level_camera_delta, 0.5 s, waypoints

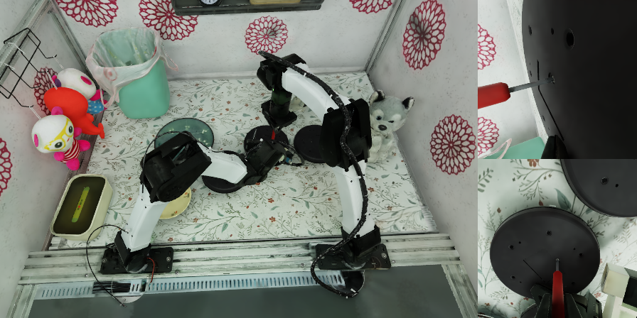R 105 718 586, -1 100 1, 54 1 -84, 9. L 39 786 573, 1 45 89, -9 89 -45, 0. Camera 832, -2 84 55, 100 2 0

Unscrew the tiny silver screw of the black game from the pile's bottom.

R502503497501366499491 L497505499498501501500
